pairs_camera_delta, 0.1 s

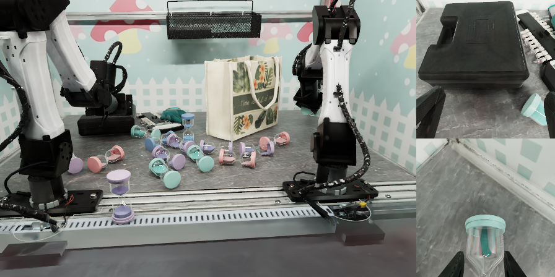R 400 -113 1140, 33 47 82, 76 38 -53, 38. L -313 -102 958, -16 2 99, 99 -3 16, 93. Camera 346, 0 -94 -34

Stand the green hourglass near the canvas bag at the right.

R: position x=-2 y=-29 z=-21 rotation rx=+0.1 ry=+1.1 rz=+6.7 grip=-38 | L: position x=+34 y=-9 z=+5 rotation rx=-1.9 ry=+5.5 rz=-0.1 grip=-10
